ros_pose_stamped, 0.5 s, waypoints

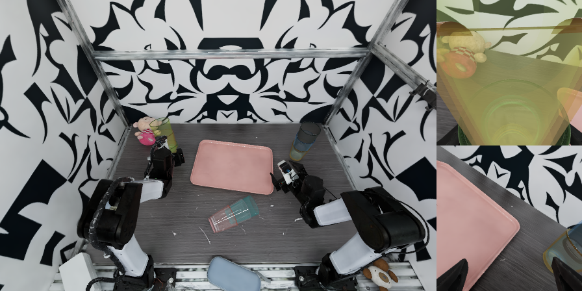R 386 -219 88, 92 29 -26, 38 -82 44, 90. L 474 274 109, 93 10 -36, 14 -98 12, 80. Camera -52 64 802, 62 -1 -78, -1 -100 0
right_pose: {position: {x: 0.3861, y: -0.2186, z: 0.0879}, orientation: {x: 0.734, y: 0.299, z: 0.608, w: 0.050}}
right_gripper: {position: 0.0900}
left_pose: {position: {x: 0.4743, y: 0.2738, z: 0.1090}, orientation: {x: 0.818, y: 0.093, z: 0.567, w: 0.006}}
left_gripper: {position: 0.0801}

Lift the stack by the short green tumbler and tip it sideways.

right_pose: {position: {x: 0.4082, y: -0.1502, z: 0.1274}, orientation: {x: 0.554, y: 0.459, z: 0.692, w: 0.052}}
left_pose: {position: {x: 0.4426, y: 0.2414, z: 0.1301}, orientation: {x: 0.862, y: 0.057, z: 0.471, w: 0.180}}
left_gripper: {position: 0.0390}
